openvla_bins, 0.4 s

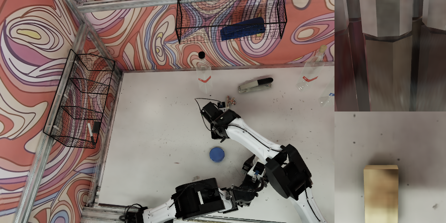R 243 90 1050, 23 19 95, 97 -10 -21, 44. L 372 178 945, 53 -80 29, 83 42 -38, 60. Camera 1064, -21 -44 -88

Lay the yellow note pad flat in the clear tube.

130 127 143 129 127 129 120 128 128 128 128 128 128 122
